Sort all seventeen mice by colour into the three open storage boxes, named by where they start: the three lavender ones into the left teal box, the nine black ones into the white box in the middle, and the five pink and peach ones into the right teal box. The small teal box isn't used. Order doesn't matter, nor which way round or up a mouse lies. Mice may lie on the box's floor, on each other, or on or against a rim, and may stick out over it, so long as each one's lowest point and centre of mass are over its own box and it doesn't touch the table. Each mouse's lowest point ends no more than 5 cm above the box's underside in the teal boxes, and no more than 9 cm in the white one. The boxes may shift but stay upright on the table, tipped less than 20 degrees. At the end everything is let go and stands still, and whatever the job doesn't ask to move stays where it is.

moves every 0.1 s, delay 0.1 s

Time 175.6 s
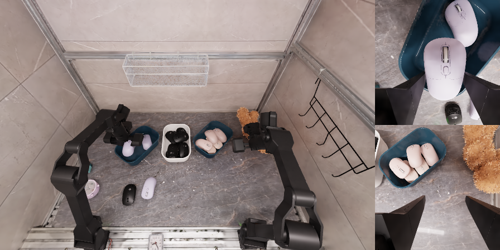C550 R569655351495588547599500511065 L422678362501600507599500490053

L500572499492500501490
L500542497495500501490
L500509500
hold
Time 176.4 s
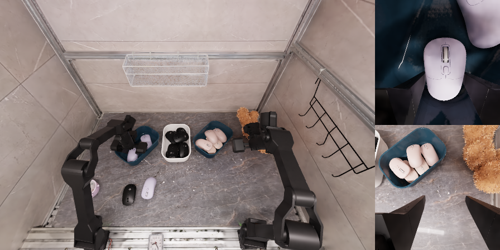C550 R569655351495588547599500511065 L422696361500600500599500489055

L500494500500500500512
L500488500
L500484501
L500484500
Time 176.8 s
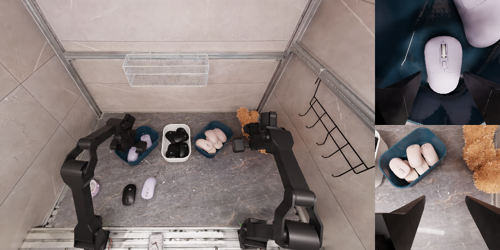C550 R569655351495588547599500511065 L422693361500600500599500489068

L500485500
L501485499
L500485500
L500485500
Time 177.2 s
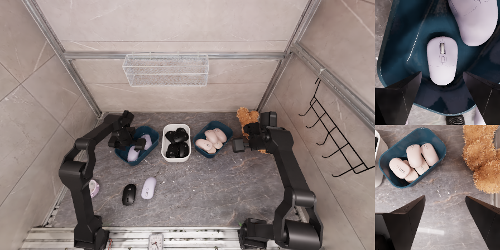C550 R569655351495588547599500511065 L422687361500600500599500489068

L501485500
L501485500
L500491499
L500497500
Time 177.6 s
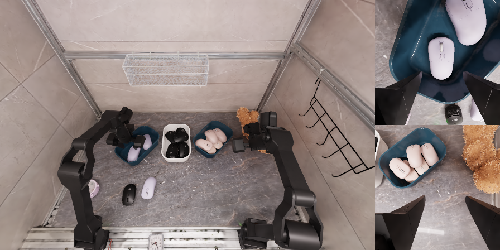C550 R569655351495588547599500511065 L422682361500600500599500489068

hold
hold
L505500496
L520500485
L539502469
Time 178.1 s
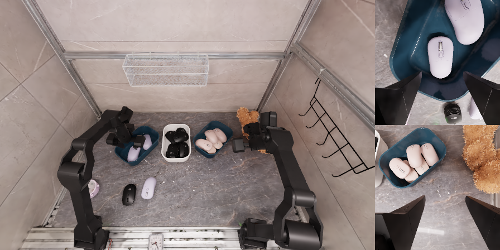C550 R569655351495588547599500511065 L424681360500600500599500489068

L551503453499499499500
L553505439
L548507431
L539510429499498500500
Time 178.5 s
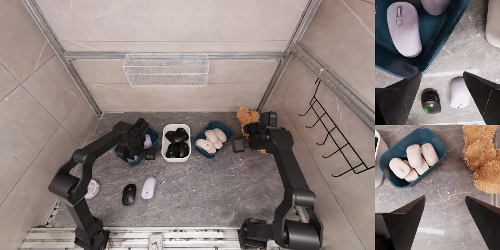C550 R569655351495588547599500511065 L443682341500600500600500490068

L526512434
L515511447
L507507467
L502503487
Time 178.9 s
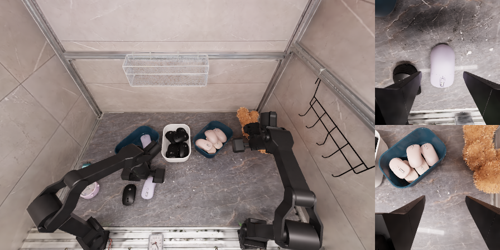C550 R569655351495588547599500511065 L452686317499600499600501492068

L500500498
hold
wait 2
L501512501
L501534501
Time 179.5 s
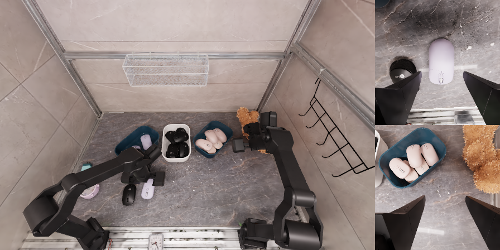C550 R569655351495588547599500511065 L453686315500600500600500492068

L500540499
L499523498
L500506499
hold
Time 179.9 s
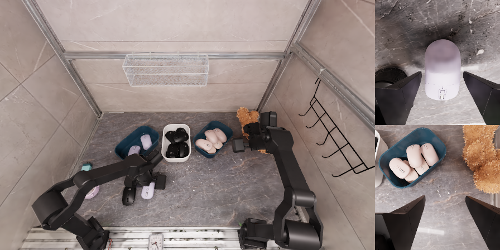C550 R569655351495588547599500511065 L453697315500600500600500492068

hold
hold
hold
L500500500500500499476
L500500500500500499476
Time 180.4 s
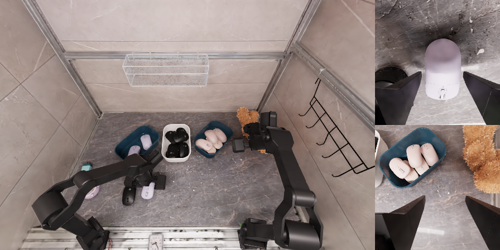C550 R569655351495588547599500511065 L453697315500600500600500492062

L499500499500500500488
L500500500500500500492
L500494500500500500492
L500487500500500500492
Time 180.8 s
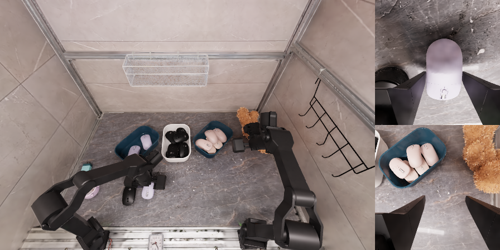C550 R569655351495588547599500511065 L452697315500600500600500492053

L500484501
L500484500
L501484501
L500484501
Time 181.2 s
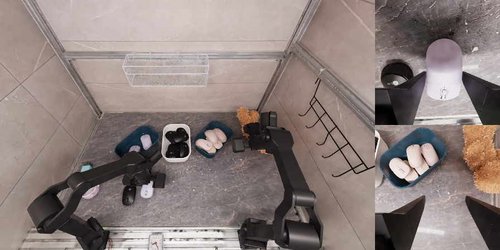C550 R569655351495588547599500511065 L452691315499600499600501492053

L500485501
L500491500
L500496500
hold
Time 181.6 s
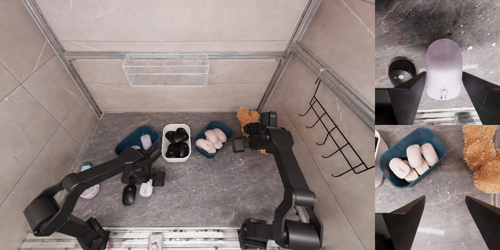C550 R569655351495588547599500511065 L452687315499600500600500492053

hold
L501498503500499500490
L501495512501496500490
L501491524501491499490
L499488536501487499490
